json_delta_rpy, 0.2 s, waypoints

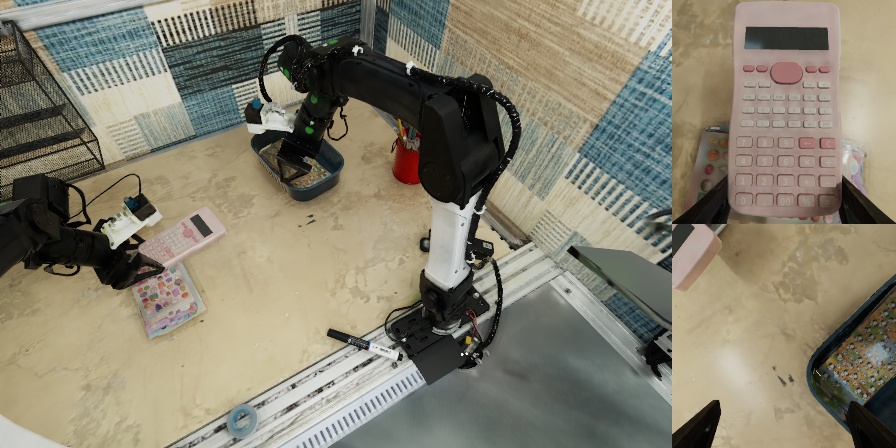R 374 -173 174, 19 38 -91, 79 -61 -8, 93. L 340 147 113, 11 -54 -83, -98 -21 1, 71. Camera -136 7 701, 51 -28 -81, -49 -87 0

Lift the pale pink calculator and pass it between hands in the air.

{"right": {"position": {"x": -32.8, "y": 23.5, "z": 7.6}, "rotation": {"roll": 1.1, "pitch": -2.7, "yaw": 9.5}, "grip": 1.00}, "left": {"position": {"x": -3.1, "y": -41.8, "z": 5.5}, "rotation": {"roll": -2.0, "pitch": -0.1, "yaw": -9.7}, "grip": 0.32}}
